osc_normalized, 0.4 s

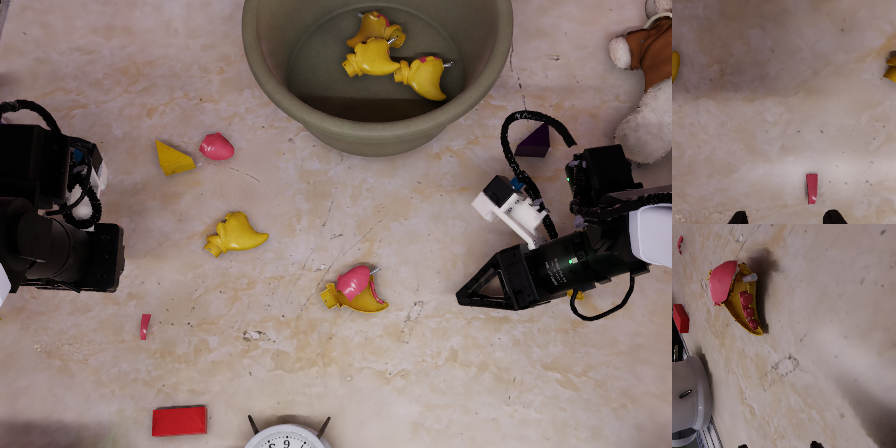R 243 -123 49, -14 80 -58, 32 -52 -79, 30. L 257 294 111, 24 -2 -97, -4 -100 1, 37. Camera -7 -1 850, 39 4 -92, 2 -100 -4

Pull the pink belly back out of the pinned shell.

[-0.048, -0.020, 0.202, -0.314, -0.069, 0.283, 0.00, 0.000, 0.000, 0.000, 0.000, 0.000, 0.000, 0.23]
